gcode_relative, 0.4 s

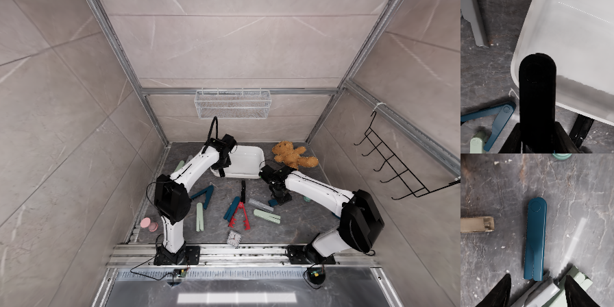R 243 -203 101, 11 -32 -94, -94 -34 1, 55. L 395 122 173, 34 11 -94, 29 -96 -1, 29. Camera -47 65 801, 64 0 -76, -1 -100 0

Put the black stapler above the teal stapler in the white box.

T1 G91 G1 X0.0 Y0.0 Z0.0 A0.0 B0.0 C0.0 S55.1
T2 G91 G1 X55.6 Y3.4 Z-14.2 A-0.2 B0.1 C-8.2 S0.0
